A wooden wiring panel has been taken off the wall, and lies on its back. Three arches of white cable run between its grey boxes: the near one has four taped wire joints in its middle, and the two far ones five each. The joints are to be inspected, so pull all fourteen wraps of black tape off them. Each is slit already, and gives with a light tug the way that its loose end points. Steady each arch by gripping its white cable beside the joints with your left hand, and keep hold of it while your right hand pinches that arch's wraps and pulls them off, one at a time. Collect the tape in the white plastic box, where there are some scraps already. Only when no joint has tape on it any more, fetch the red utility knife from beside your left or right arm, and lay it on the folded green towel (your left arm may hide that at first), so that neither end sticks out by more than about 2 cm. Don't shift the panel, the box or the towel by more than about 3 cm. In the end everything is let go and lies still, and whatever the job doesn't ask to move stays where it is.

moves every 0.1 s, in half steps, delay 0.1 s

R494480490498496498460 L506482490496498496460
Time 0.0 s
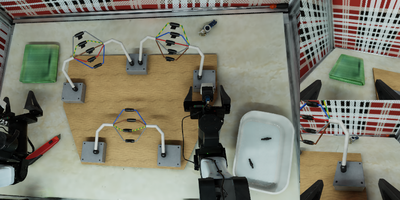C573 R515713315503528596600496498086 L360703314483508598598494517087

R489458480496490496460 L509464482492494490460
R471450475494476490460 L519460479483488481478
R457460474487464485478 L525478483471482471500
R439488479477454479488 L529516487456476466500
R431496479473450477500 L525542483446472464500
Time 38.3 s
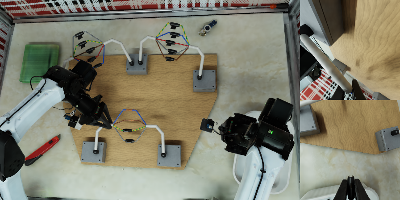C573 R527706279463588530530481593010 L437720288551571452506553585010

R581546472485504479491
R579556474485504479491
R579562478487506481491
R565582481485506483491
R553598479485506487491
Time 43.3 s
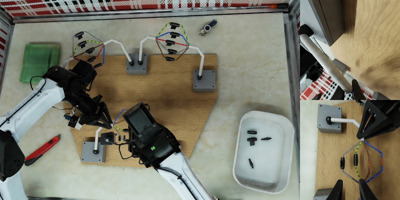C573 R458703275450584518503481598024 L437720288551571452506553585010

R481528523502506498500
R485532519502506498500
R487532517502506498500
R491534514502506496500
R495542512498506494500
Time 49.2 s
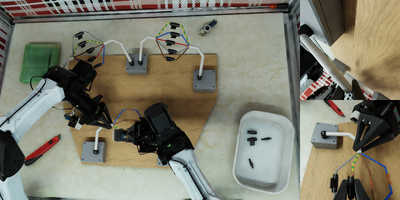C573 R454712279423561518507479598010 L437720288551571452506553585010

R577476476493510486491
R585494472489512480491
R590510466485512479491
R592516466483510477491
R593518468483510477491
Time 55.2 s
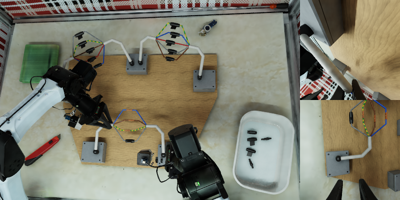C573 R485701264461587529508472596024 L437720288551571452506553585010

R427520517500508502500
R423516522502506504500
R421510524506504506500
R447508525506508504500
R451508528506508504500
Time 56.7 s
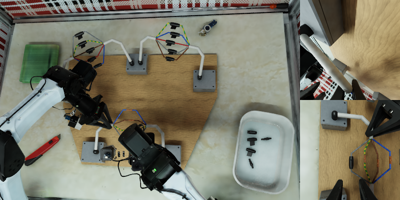C573 R458708269454584528504471596024 L437720288551571452506553585010

R496530508500506496500
R500530504500506494500
R502530502498506494500
R504532500498506494500
R506532500498506494500
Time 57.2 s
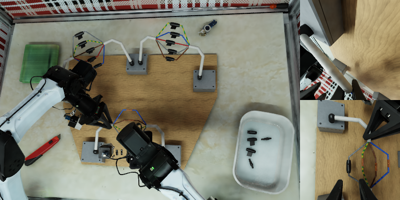C573 R456708270453583529505470595024 L437720288551571452506553585010

R506530500498506494500
R506528500498506494500
R506528500498506494500
R506524500496504494500
R504514500
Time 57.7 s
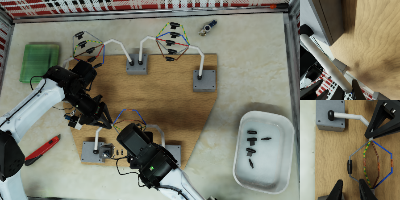C573 R457711270454584529505470595024 L437720288551571452506553585010

R502504502
hold
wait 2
R494512502
R486522505
R482532507
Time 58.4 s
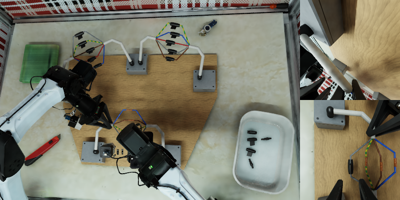C573 R457712271456585529506471596024 L437720288551571452506553585010

R480534509
R480526511
R481520513
R483518513
R483520515
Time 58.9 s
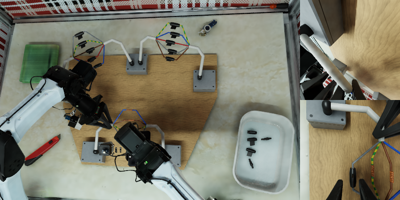C573 R454719272456586528506472596024 L437720288551571452506553585010

R488514511502500502475
R492508506502500502475
R496500500502500502491
R496500500502500500491
R496502500502500500491
R496498498503494518491
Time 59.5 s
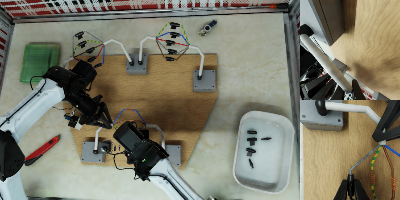C573 R453721274456585529506471596010 L437720288551571452506553585010

R496494496504488534491
R494490492502482548491
R494486492502478552491
R496480490502478550491
R497476488504480548491
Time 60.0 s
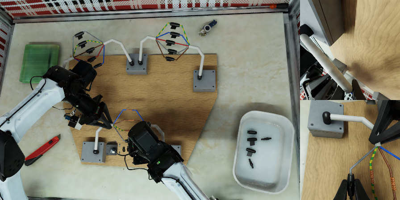C573 R452721273437572527507471595010 L437720288551571452506553585010

R507466484501486528491
R517456477500494510491
R517460479
R509472484
R504494490494496498491
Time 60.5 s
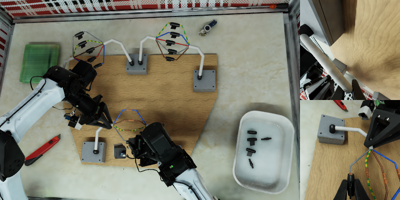C573 R454716272427562526508469595010 L437720288551571452506553585010

R502496494496496498491
R498492498
R496488500
R496486502
R496488502
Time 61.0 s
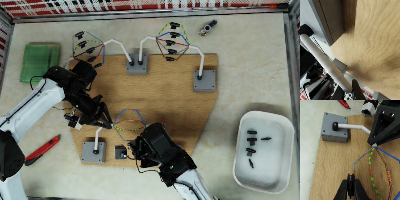C573 R455716271428564524507472596010 L437720288551571452506553585010

R498492500
hold
hold
hold
hold
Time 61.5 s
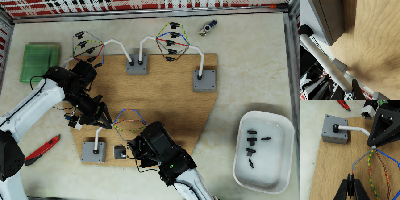C573 R455715271427564523506471596010 L437720288551571452506553585010

R518484495500502500491
R536470490500506498491
R561468487500512494491
R577478484498516490491
R589496482491518484491
R593510480489518482491 L500496500500500500540
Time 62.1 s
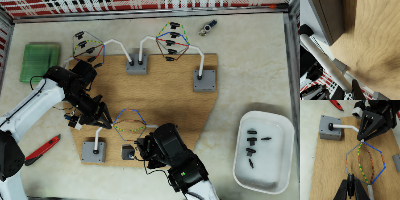C573 R464708271429563532513468594010 L437720288551571452506553585010

R595516479487518481491 L500492500500500500540
R593514480489516482491 L496488496496496504537
R591514480489514482491 L487488479485494513510
R589512478489512484491 L483490473479492517505
R585512476489512484491 L481488471479492517500
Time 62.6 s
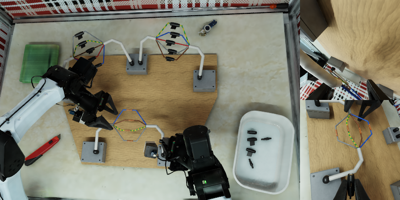C573 R484707271442570541526468591010 L439719292555572458513542590058

R583512476489510486491 L477482471477490517500
R581512476491510486491 L473478471475490519500
R581512476491510486491 L467458476477490519500
R579512476491508488491 L463440480477492517500
R575510478491506488491 L457432480477492517500
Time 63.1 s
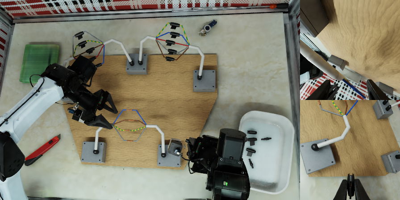C573 R504707270456576548537467587010 L440716293556572458514542590058

R573510481492506490491 L445424485481490519500
R571514481492506490491 L437420485483490519500
R573514483492508490491 L436432491499486518500
R573514485492508490491 L436442495513482517500
R575514486494510490491 L436458503523480517500
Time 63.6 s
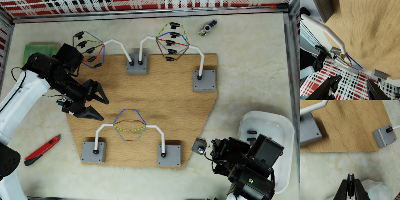C573 R522707269469580551545465582010 L435703298558573464512536593058

R576518488494510490491 L439474517529478517500
R578526488491512488491 L440490535533476518500
R578530492493512486491 L438500545535474518500
R580540494493514484491 L438498553537474518500
R580550496493516484491 L437494557539472518500
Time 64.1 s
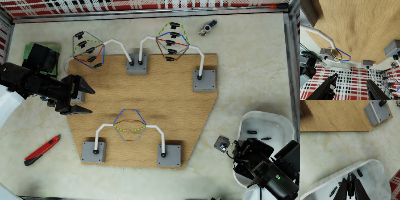C573 R538710268479583552552464577010 L427695304559580492505507600058

R574564499491516484491 L437492559539472518486
R566580499489518486491 L437494561541470516486
R554588497489518488491 L439496563541470514492
R552588498489518488491 L439496565543468514500
R546576498492518490491 L439494569543466512500
